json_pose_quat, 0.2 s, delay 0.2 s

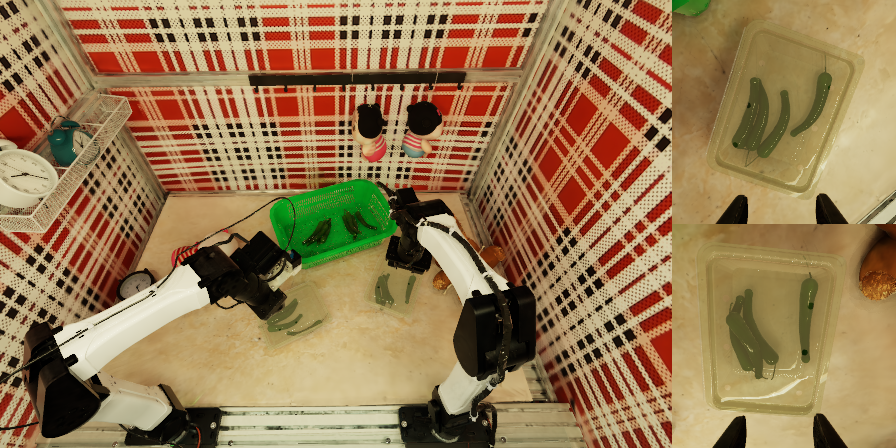R 324 -240 165, 14 -5 -99, -32 -95 0, 40. L 225 80 181, 23 -22 -95, -70 -71 -1, 40. Camera -122 -65 877, 64 0 -77, -1 -100 -1
{"right": {"position": [0.324, -0.240, 0.165], "rotation": [0.011, 0.984, -0.164, 0.072], "gripper": 0.040}, "left": {"position": [0.225, 0.080, 0.181], "rotation": [0.058, 0.913, -0.375, 0.152], "gripper": 0.040}}

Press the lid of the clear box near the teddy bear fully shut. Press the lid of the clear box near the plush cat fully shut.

{"right": {"position": [0.325, -0.236, 0.180], "rotation": [0.001, 0.986, -0.144, 0.089]}, "left": {"position": [0.224, 0.081, 0.181], "rotation": [0.059, 0.913, -0.375, 0.149]}}
